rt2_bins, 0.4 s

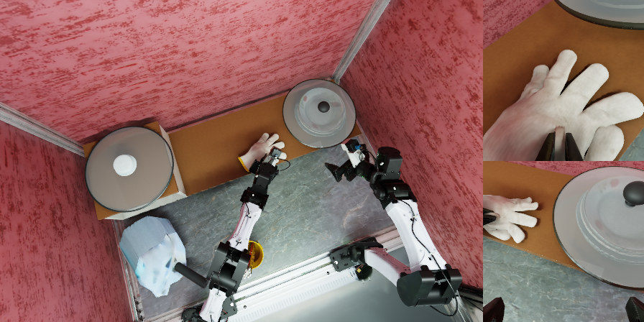R 364 -333 196, 74 27 -62, 34 -94 -1, 97. L 480 -107 88, 70 -48 -53, -66 -71 -23, 9. Camera 250 77 1064, 25 -8 -97, -34 -94 -1

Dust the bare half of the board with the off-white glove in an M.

0 128 128 128 128 128 128 5 128 128 128 127 128 128 255
